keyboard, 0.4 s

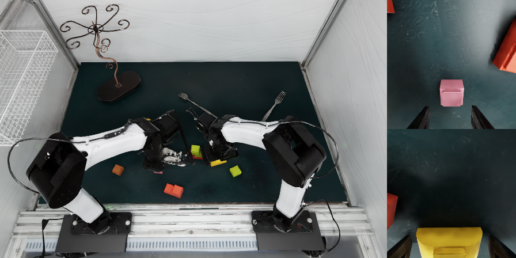R 87 846 347, 1 100 0, 96 -1 29, 83. L -139 805 314, 0 100 0, -11 0 -99, 49. Camera 861, -1 87 50, 100 1 0

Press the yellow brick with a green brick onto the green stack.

R> x15 L> a4 f3 q1
